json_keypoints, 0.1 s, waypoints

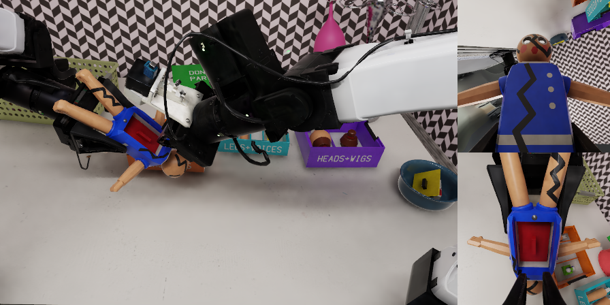R 236 44 179, 45 67 -59, 89 -30 35, 17. L 265 111 166, -23 -93 -29, 89 -32 33, 60. Camera -157 -24 480, 76 -5 -65, -4 -100 3
{"right": {"points": [181.6, -36.5, 249.0, 219.6, 49.6, 172.2, 252.8, 38.4, 185.1]}, "left": {"points": [292.9, 222.6, 201.2, 300.6, 98.2, 179.1, 229.6, 124.2, 153.1]}}

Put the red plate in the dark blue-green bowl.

{"right": {"points": [180.4, -36.3, 252.2, 218.9, 50.6, 176.6, 252.7, 38.8, 189.8]}, "left": {"points": [293.5, 222.5, 201.4, 283.3, 104.7, 173.3, 248.7, 117.1, 160.4]}}
